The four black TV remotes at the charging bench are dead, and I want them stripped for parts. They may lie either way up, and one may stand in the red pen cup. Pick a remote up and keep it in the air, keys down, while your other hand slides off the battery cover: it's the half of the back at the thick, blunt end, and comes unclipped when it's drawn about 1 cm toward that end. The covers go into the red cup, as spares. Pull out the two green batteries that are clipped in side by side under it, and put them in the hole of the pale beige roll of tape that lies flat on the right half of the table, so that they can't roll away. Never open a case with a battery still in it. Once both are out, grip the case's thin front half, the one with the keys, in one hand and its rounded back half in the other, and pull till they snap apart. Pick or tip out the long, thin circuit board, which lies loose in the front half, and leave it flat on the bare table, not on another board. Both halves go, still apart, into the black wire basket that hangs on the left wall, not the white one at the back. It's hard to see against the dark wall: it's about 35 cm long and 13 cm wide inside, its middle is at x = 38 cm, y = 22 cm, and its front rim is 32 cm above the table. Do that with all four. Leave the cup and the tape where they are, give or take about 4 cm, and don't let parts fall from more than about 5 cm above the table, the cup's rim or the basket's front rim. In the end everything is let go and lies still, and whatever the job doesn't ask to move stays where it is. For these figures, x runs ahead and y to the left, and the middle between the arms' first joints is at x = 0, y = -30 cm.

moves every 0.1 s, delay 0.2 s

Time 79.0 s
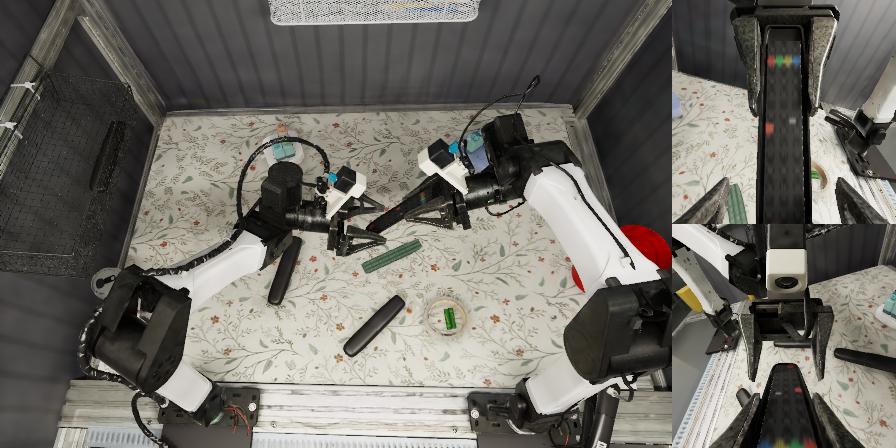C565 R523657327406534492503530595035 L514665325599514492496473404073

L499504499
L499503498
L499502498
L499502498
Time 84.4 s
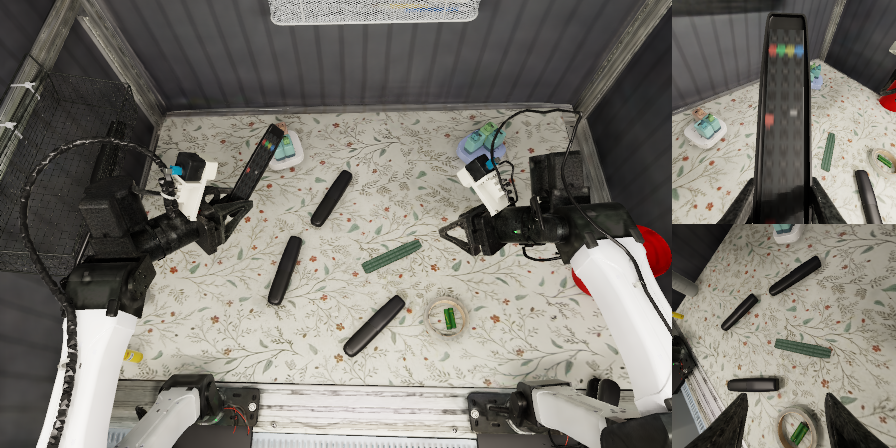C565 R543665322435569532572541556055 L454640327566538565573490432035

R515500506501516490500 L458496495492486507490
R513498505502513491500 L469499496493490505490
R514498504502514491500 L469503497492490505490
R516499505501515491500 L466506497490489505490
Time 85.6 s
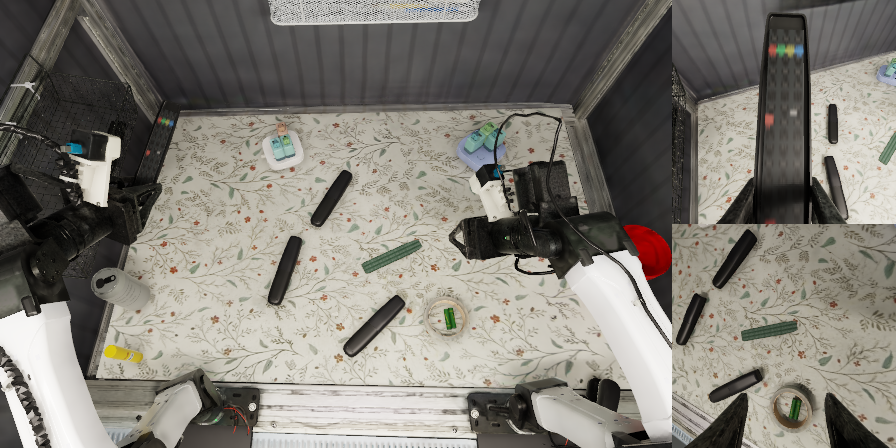C565 R551671320463585538593530523055 L421626326529552580593503464035

R520493507502519488500 L456507495487484505490
R521492508502520488500 L454509494487484505490
R519491509502518489500 L457509495487485504490
R521492510501520488500 L455512495487484504490
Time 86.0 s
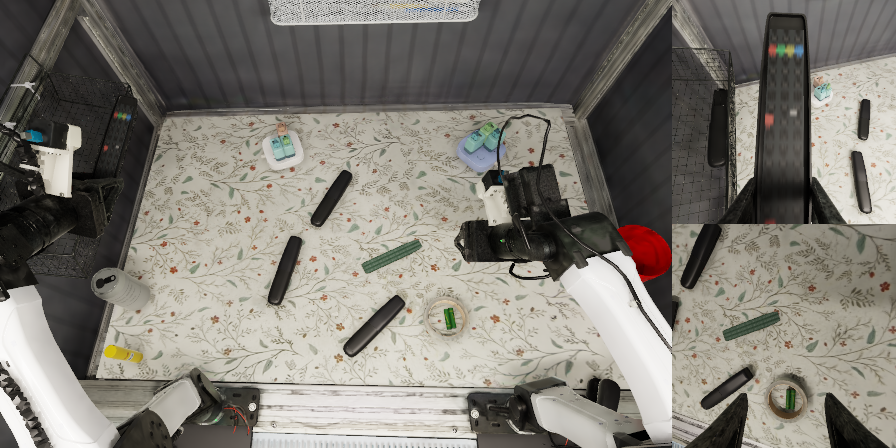C565 R554673318476590536597522508055 L407622326511558581597510479035

R521494509501520487500 L453513495486483504490
R519493509502518488500 L459514495487485504490
R521493507501520487500 L460516495487485504490
R523493508500522486500 L461519494487485503490
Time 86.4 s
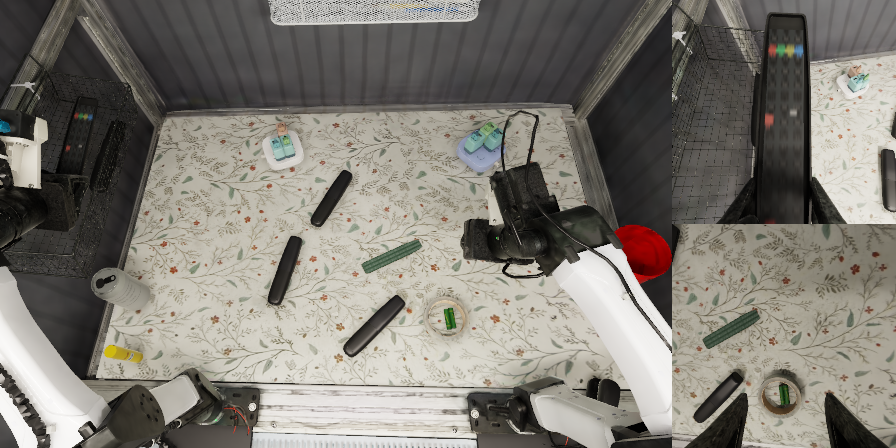C565 R558675317492594532599512490055 L393621326493565576598517495035

R519491509502518488500 L463519495487485502490
R515491509504512491500 L466519496488486502490
R512489508506507494500 L475518496490489501490
R509487510507505495500 L481516496492491500490
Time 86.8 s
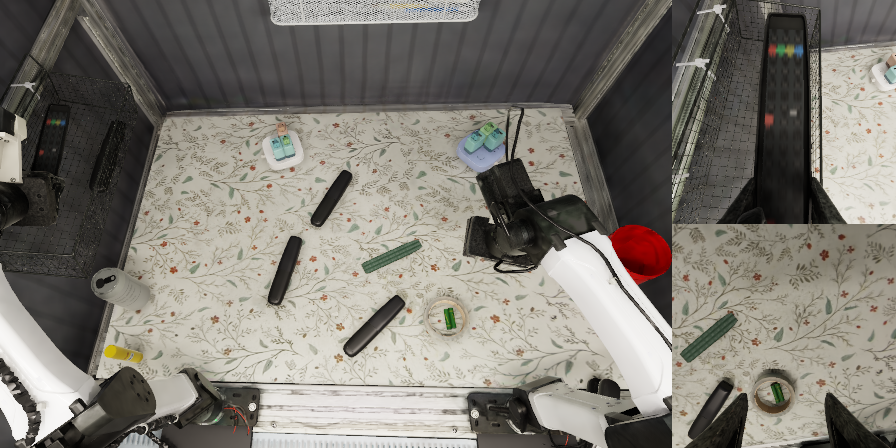C565 R561676316503596527597503476055 L384622326481570569597522504035

R508487510507503495500 L487520497494494498490
R507487510507503495500 L490525498495495497490
R506489509506502496500 L491525499496496497490
R504492507504501498500 L492523500497496498490
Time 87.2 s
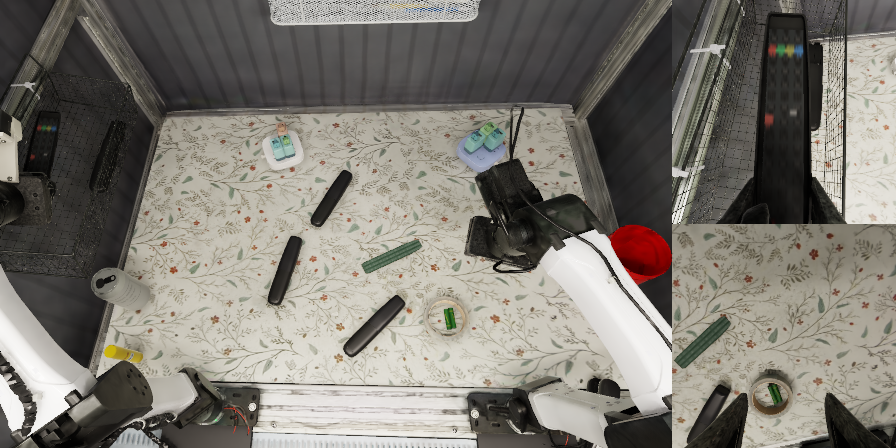C565 R562676316507596528596501472055 L380625325476572565596525508035

R503495504 L493515500500497500490
R501497503 L494513500501497500490
R500499502 L494512500501497500490
L493512501500497499490
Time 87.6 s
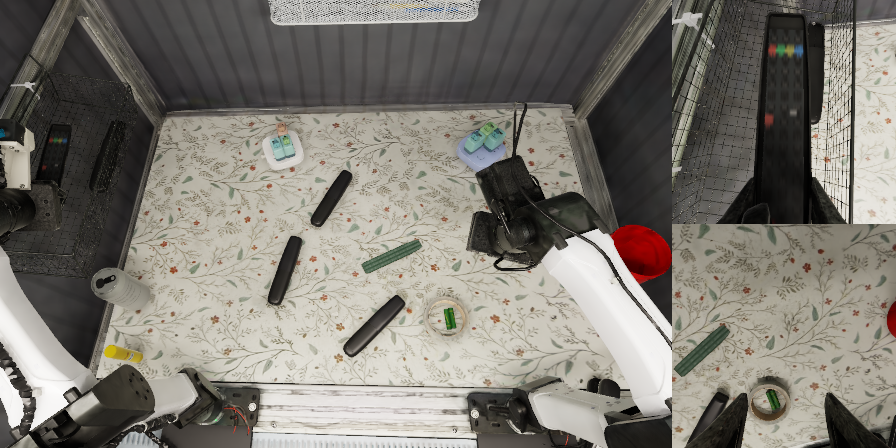C565 R563674318510595531596500471055 L380631325476575562597524508035

L493513501500497499490
L493513501500497499490
L494514500499497499490
L494510500500497499490
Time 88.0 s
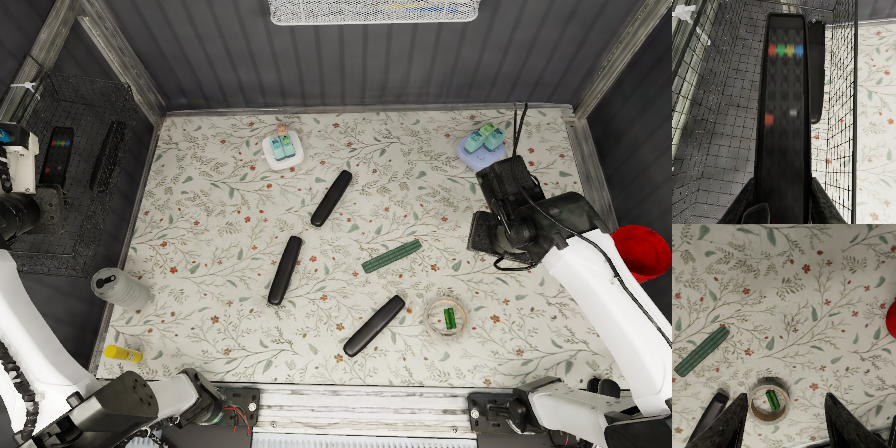C565 R563674318510594531596499471055 L380633325476574562597524508035

L494508500500497499490
L495507500500497499490
L495507500499497499490
L495507500499497498490
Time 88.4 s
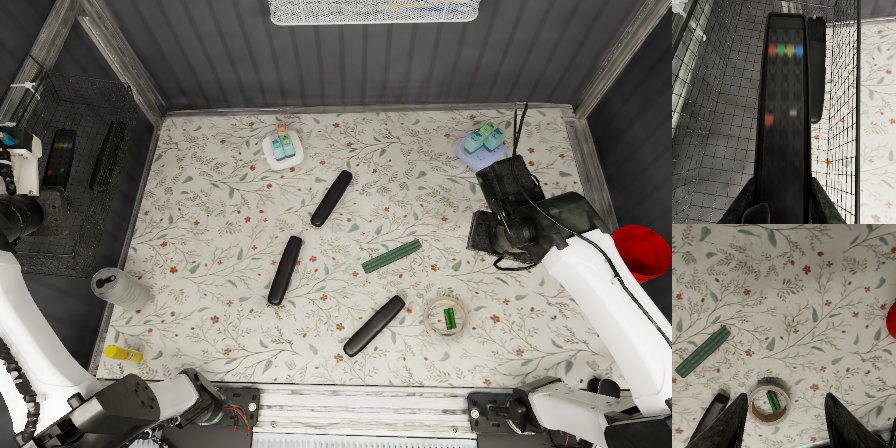C565 R563674318510594532596500471055 L380634325476574563597524508035

L495506499499497498490
L496505500
L498505501
L499504501
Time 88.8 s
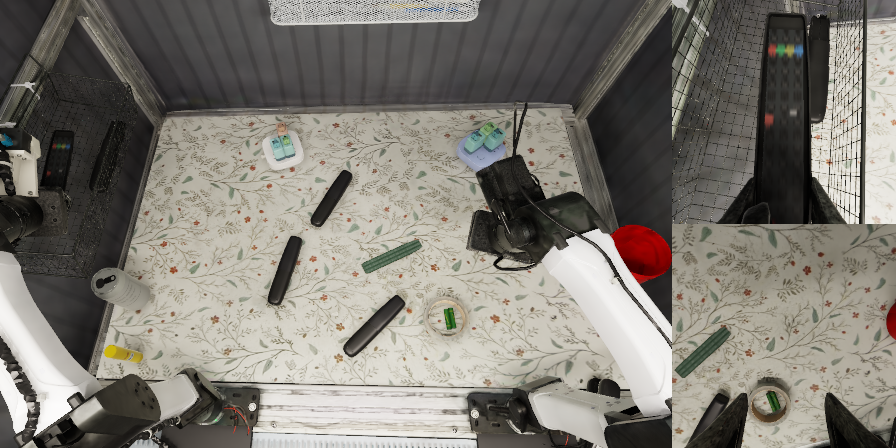C565 R563674319510594532596500471055 L379635325475574562597524511035

L499503501
L500502501
L500501501
L500502501
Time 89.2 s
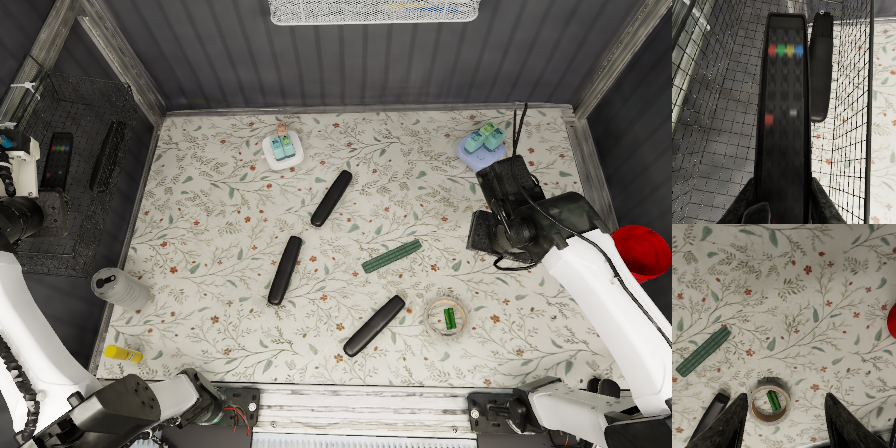C565 R563674318510594532596500471055 L379636325475575562597523511035

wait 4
L500500501500501500521
L500500501500501500521
L500500500500501500518
hold
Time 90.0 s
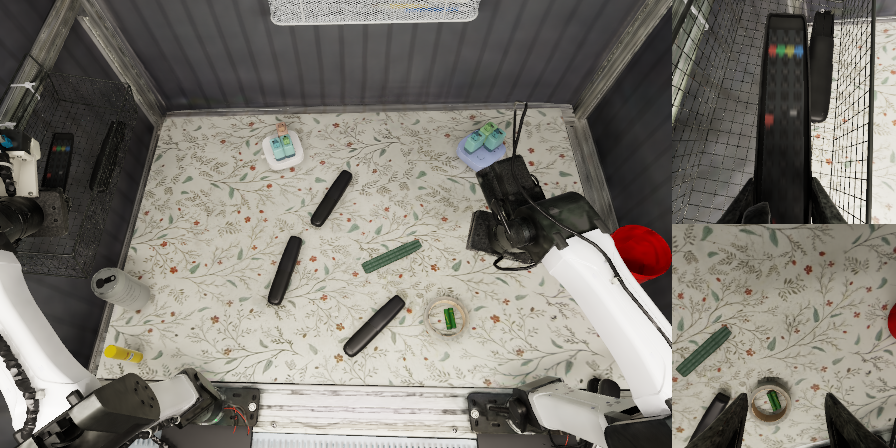C565 R563674318509594532596500471055 L378636325475575561597523511045

hold
hold
L502495500
L503491500
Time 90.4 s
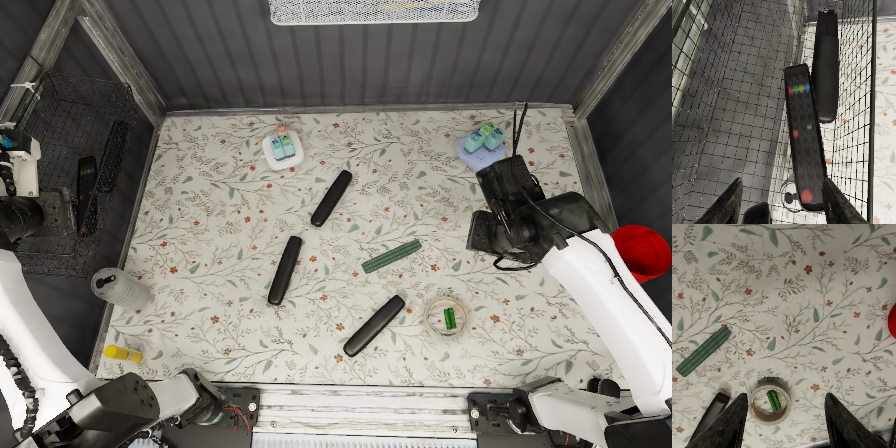C565 R563674318509594532596500471055 L378636325475575561597523511054

L513484500
L524479499
L524483497501501500500
L521489496501502499500
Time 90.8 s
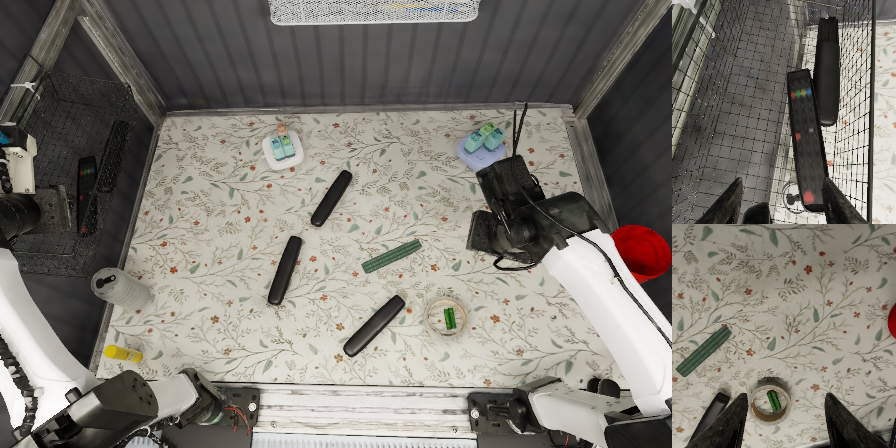C565 R563674318509594532596500471055 L379633326475574562596524511054

L518494493502503498500
L522494495504506498500
L528496497506509498500
L531499500507511498500
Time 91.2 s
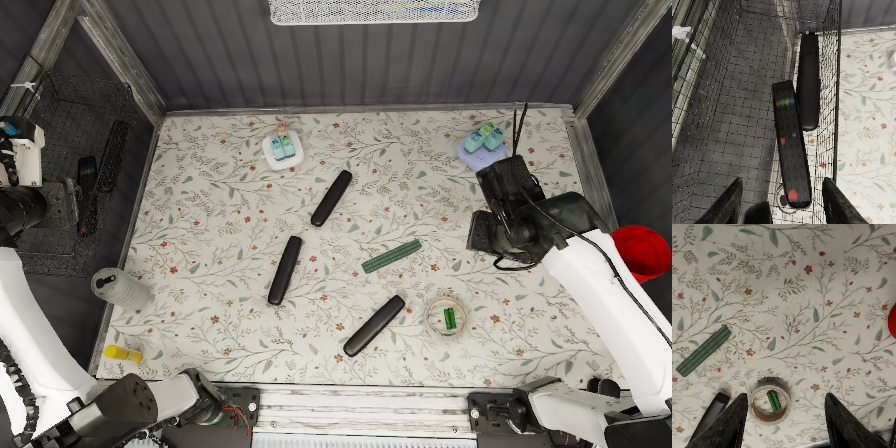C565 R563674318509594532596500471055 L384630326477573564597524508054

L534501506509512498500
L535501510510513498500
L535503512510513498500
L535503514511512498500
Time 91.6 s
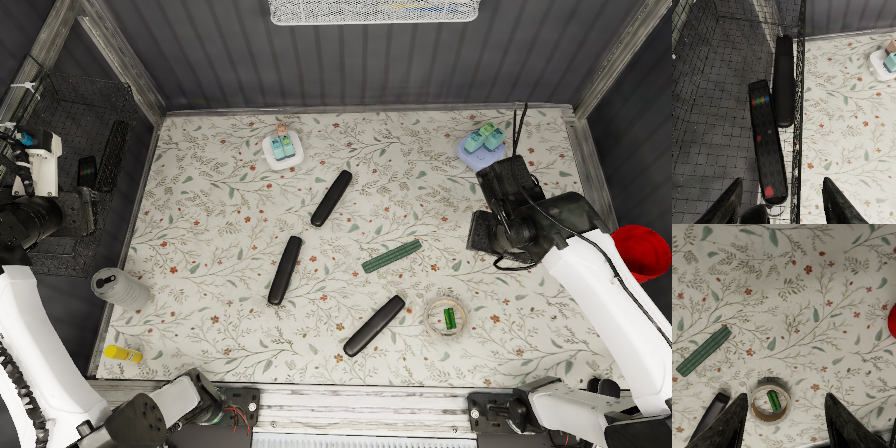C565 R563674318509594532596500471055 L391633325484571569598521501054

L535504514511511497500
L534505514511510497500
L533505514510509497500
L532507514509509496500
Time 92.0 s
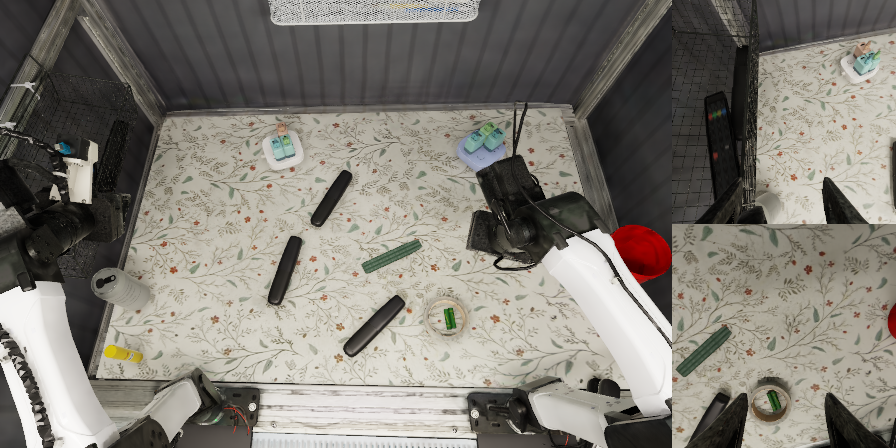C565 R563674318509594532596500471055 L402638328495567574598518490054

L531507515509508496500
L530507514510508496500
L531507514510507496500
L530506514510507496500
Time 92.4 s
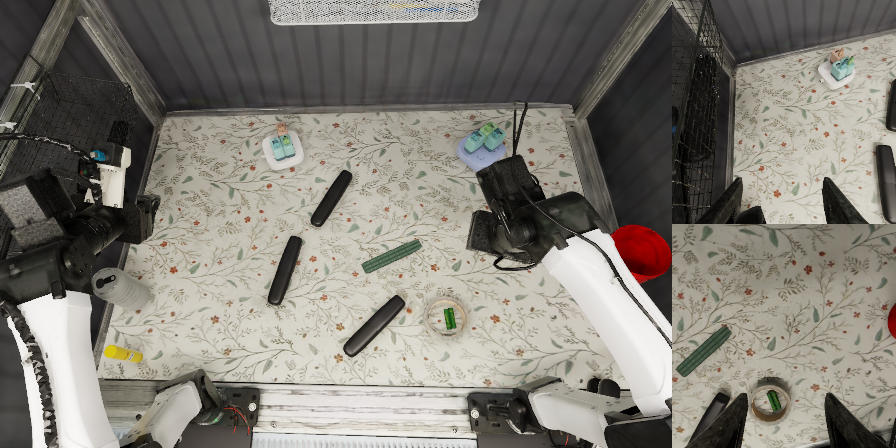C565 R563674318509594532596500471055 L412645332505563577597515481054

L530505514510506496500
L528506514509506496500
L528507514509505496500
L526506514509505496500
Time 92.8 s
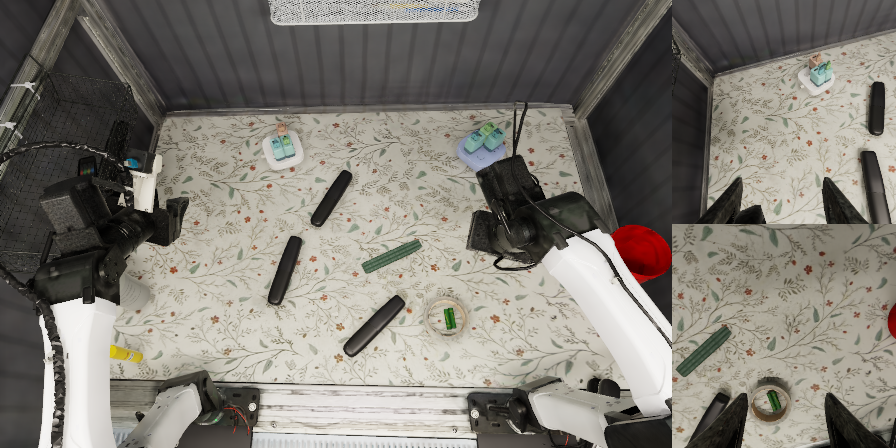C565 R563674318509594532596500471055 L420651334513560579596513475054

L526507514508504496500
L525506514509503496500
L525507515508503497500
L524509515508503497500
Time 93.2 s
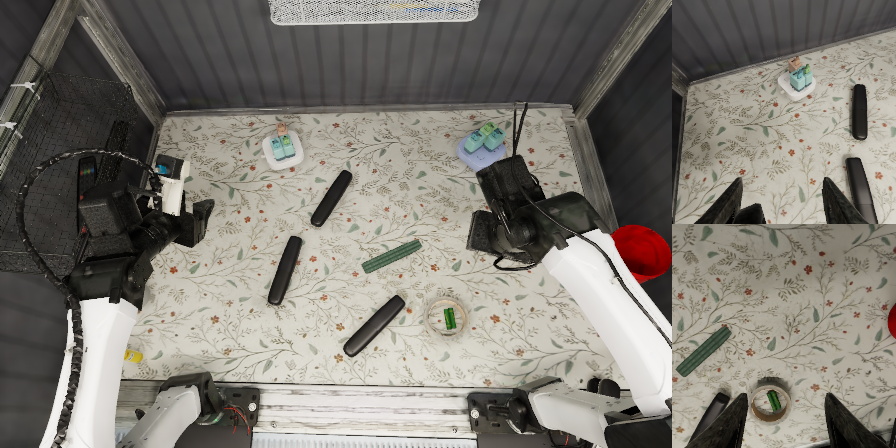C565 R563674318509594532596500471055 L429657337521557579594509468054

L523509516508502497500
L523511516507502496500
L523512516506502496500
L523512517507502496500
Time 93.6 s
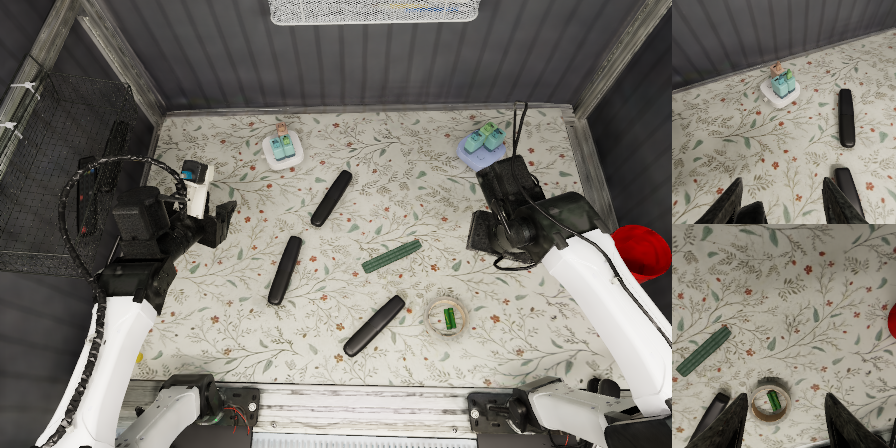C565 R563674318509594532596500471055 L438664340528553580593508463054

L523512517507502496500
L524512517507502496500
L524510517507501496500
L524509517507501497500
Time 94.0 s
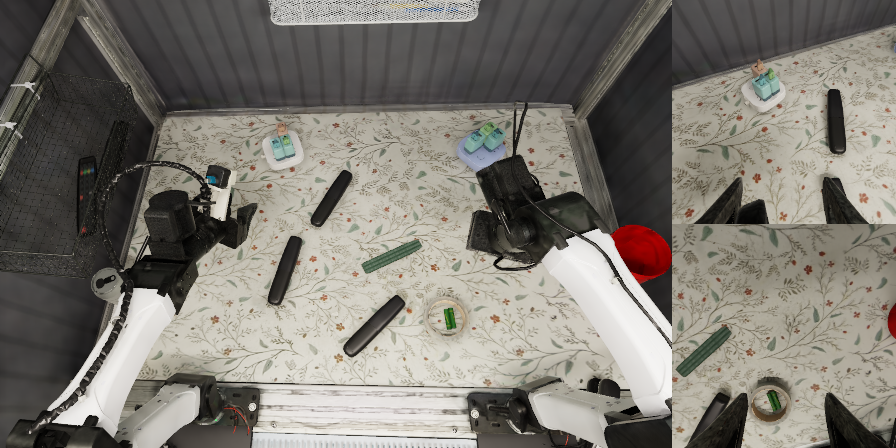C565 R563674318509594532596500471055 L446672343533551579591505459054

L523510516507501496500
L523511516507501496500
L523512516507501496500
L524511516507502496500
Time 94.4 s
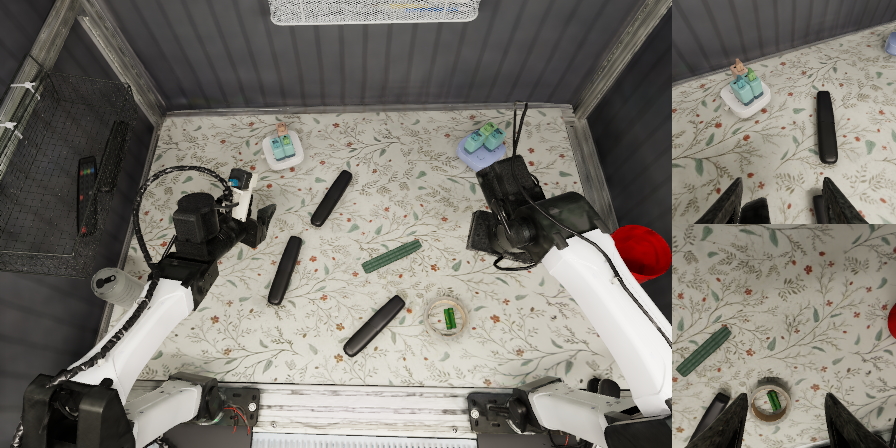C565 R563674318509594532596500471055 L454679346537549578589504455054

L523508516507501496500
L520505514506501496500
L517502512506500497500
L511498509506499497500
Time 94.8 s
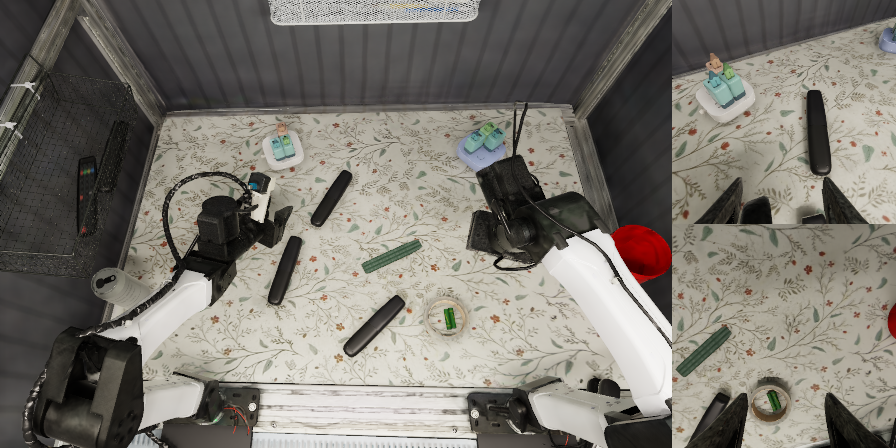C565 R563674318509594532596500471055 L461687349541548578588502452054

L510498507505499498500
L509499506504499498500
L509501506503499498500
L509502505502500498500
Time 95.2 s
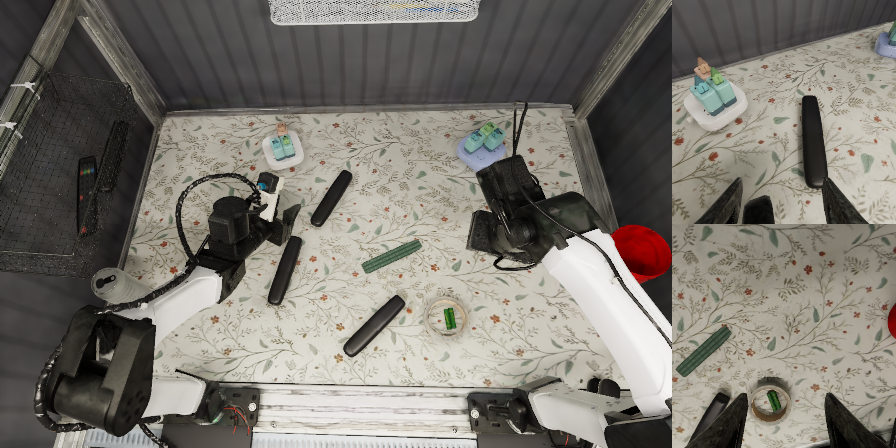C565 R563674318509594532596500471055 L465689352543544579587502451054

L508502505503500498500
L509501505503500498500
L509500505503500498500
L508499503
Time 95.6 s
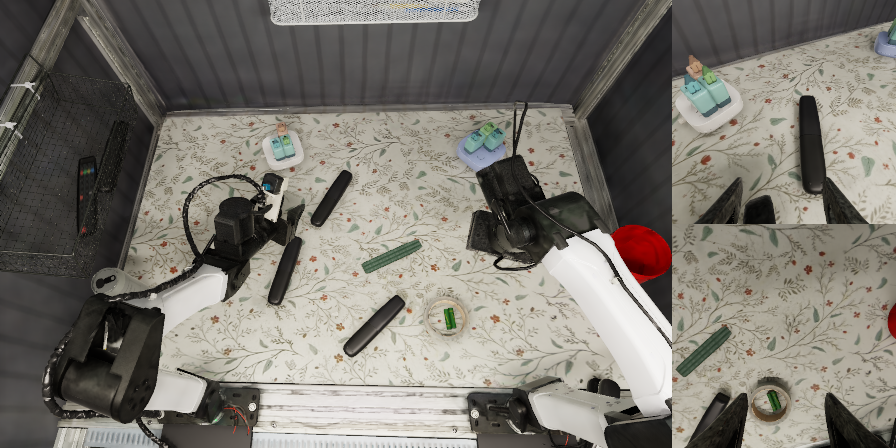C565 R563674318509594532596500471055 L466691352544544578587502451054

L505496503
L504495502
L503496502
L503496501
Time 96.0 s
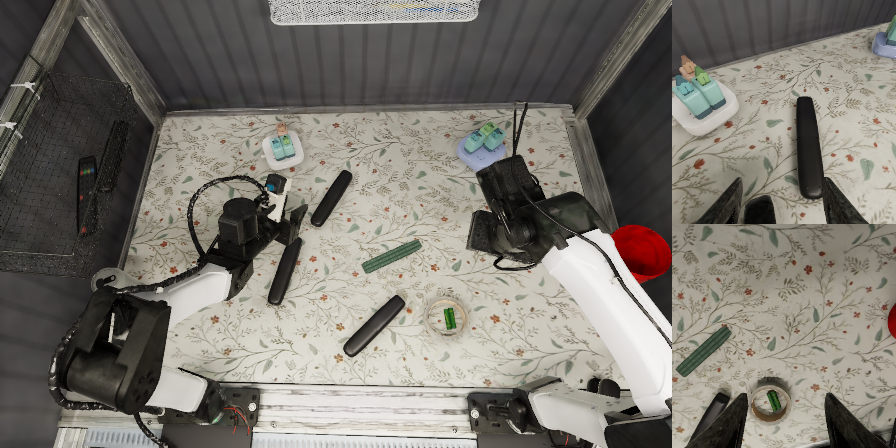C565 R563674318509594532596500471055 L467692353545543578587501450054

L503497501
L502498501
hold
hold
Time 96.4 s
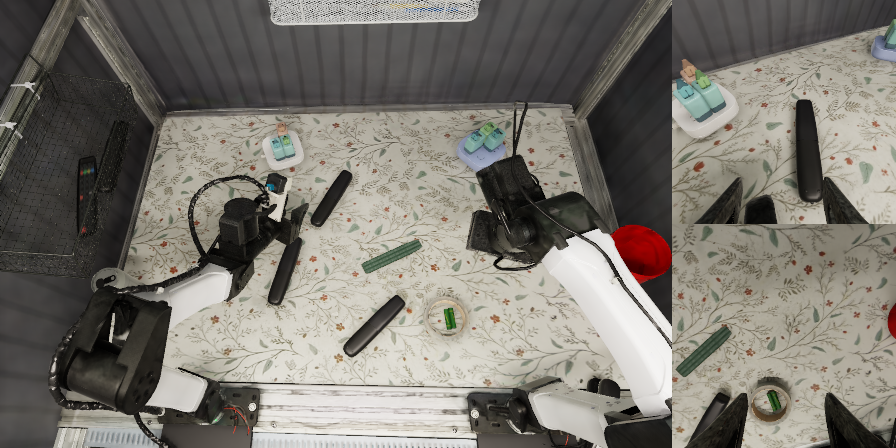C565 R563674318509594532596500471055 L468691353545542579587501450054

hold
L508508503
L516516507500502499500
L521523510
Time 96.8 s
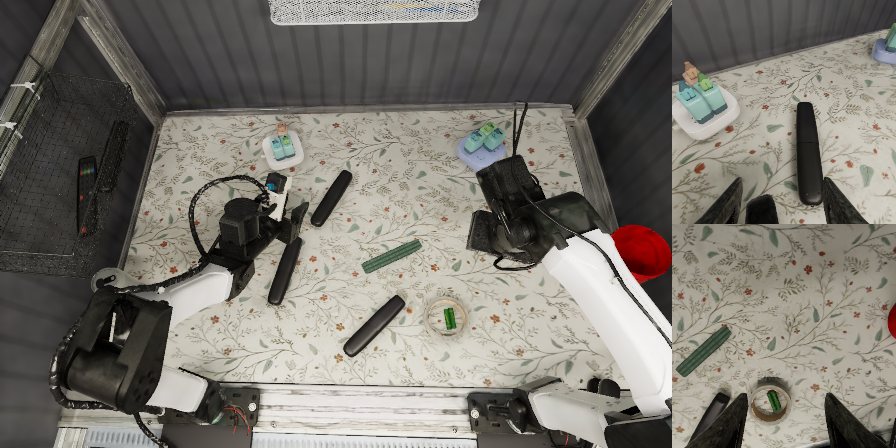C565 R563674318509594532596500471055 L468691354544541580587501451054

L522520513501502498500
L515503514504501498500
L514495517507500497500
L513493517507500497500
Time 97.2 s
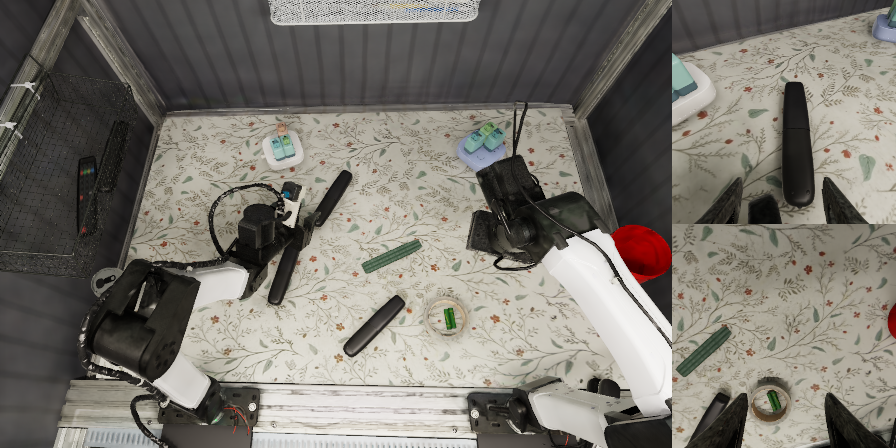C565 R563674318509594532596500471055 L474703353546546576586500448054

L514498516505500497500
L511498512504500498500
L509496512504500498500
L508495512504499499500
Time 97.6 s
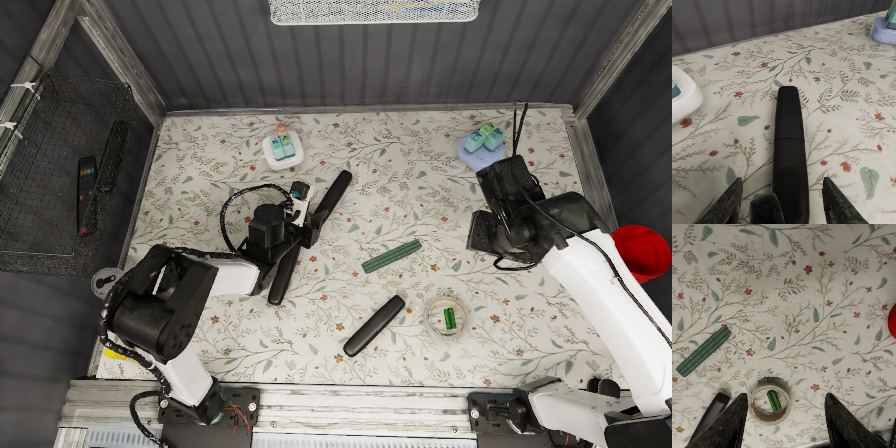C565 R563674318509594532596500471055 L478705356547544577585500448054

L508497512503500499500
L507498511
L506499510
L506499510
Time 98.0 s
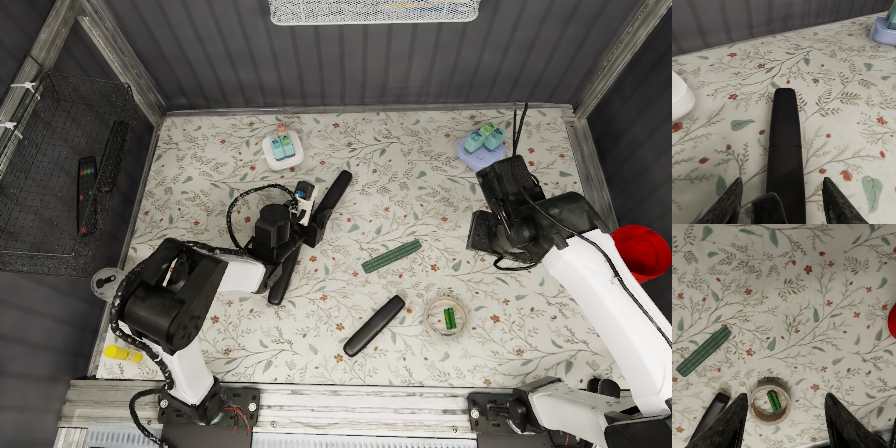C565 R563674318509594532596500471055 L480707358547543577585500448054

L507499509
L506496508
L504494507
L503493507503499499500
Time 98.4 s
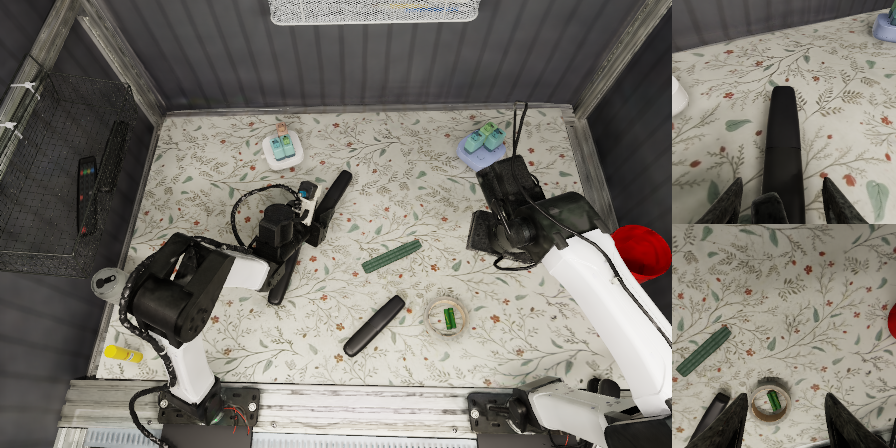C565 R563674318509594532596500471055 L481709359547543577585500448054

L502493507
L502493506
L502494506
L502494505
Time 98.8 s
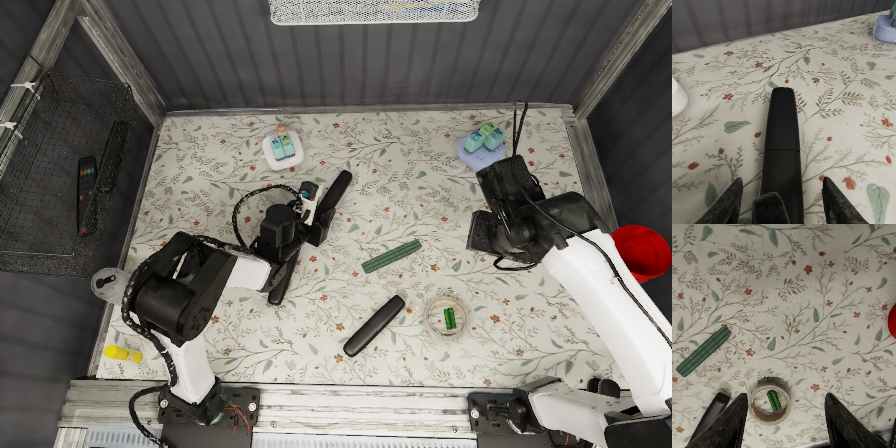C565 R563674318509594532596500471055 L482709359547542578586500448054

L501497503
hold
hold
hold
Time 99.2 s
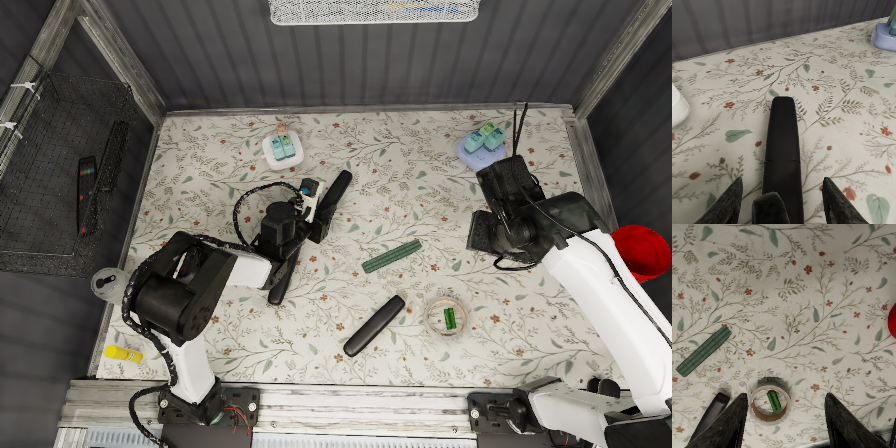C565 R563674318509594532596500471055 L482707360547540579586500448054

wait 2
L502506503
L503510506
L504512508
L504509507
L504505506
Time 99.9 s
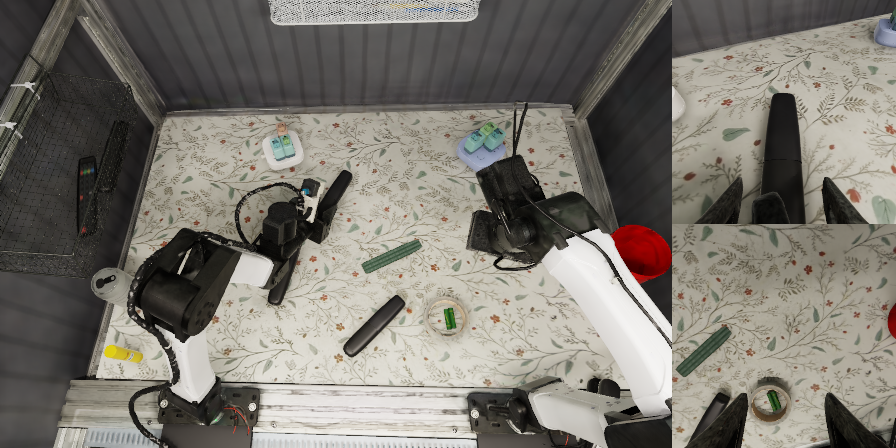C565 R563674318509594532596500471055 L483710361547541578586500448054

L504503506
L503503505
L503504505
L503504505
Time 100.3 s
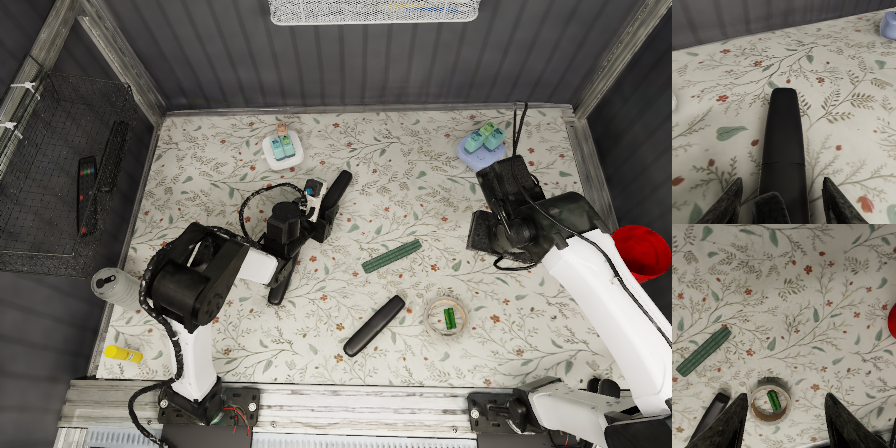C565 R563674318509594532596500471055 L484713363547541578586500449054

L502502504
L502500502
hold
L501498501
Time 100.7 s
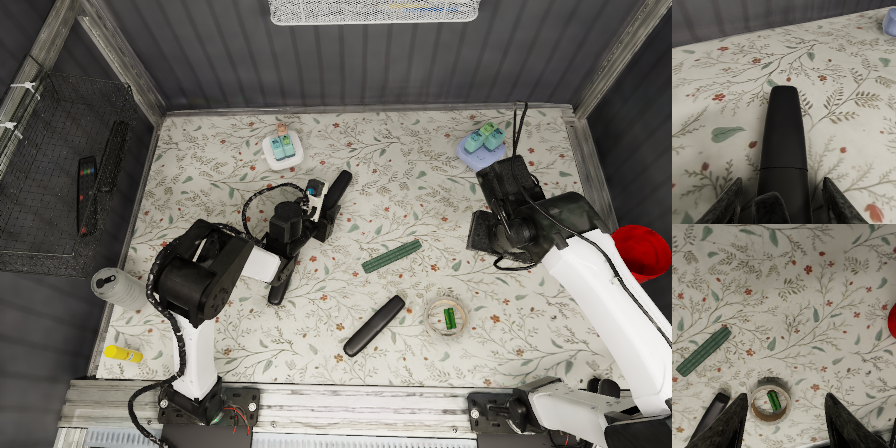C565 R563674318509594532596500471055 L484715364547541578586500449054

hold
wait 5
L500500500500500500460
L500500500500500500460
L500500500500500500465
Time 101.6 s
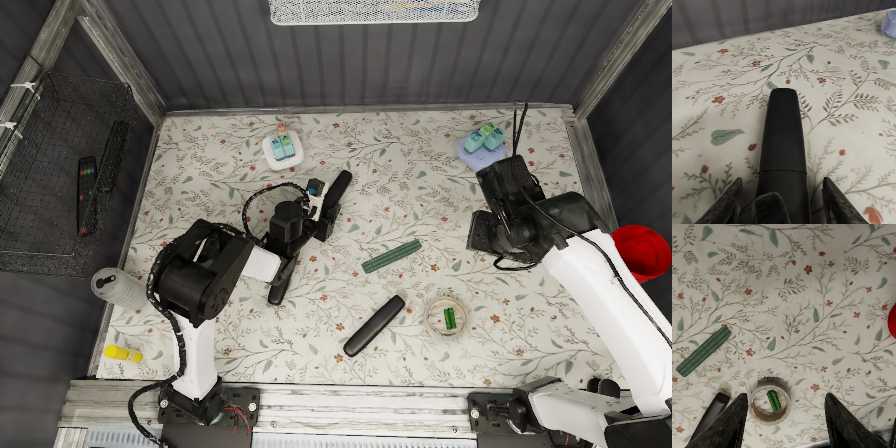C565 R563674318509594532596500471055 L485714364547540579586500449045

L500500500500500500466
L500500500500500500466
L500500500500500500466
hold
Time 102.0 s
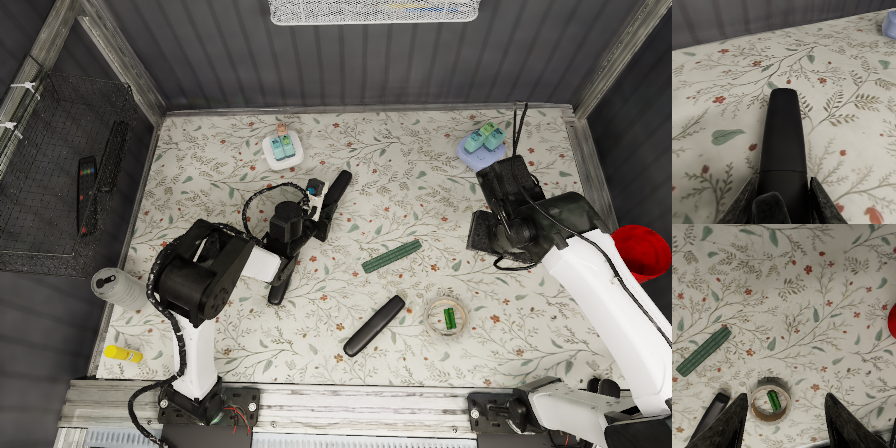C565 R563674318509594532596500471055 L484714364547540579586500449035

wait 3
R494499497503494502500 L500494499
R488499495506487504500 L500488499
R482499492509481507500 L500481498500504500490
R478497492511478509500 L501474497501508499490
R474496494512476510500 L503463489502516499490
R471497496512475510500 L506453481503522498490
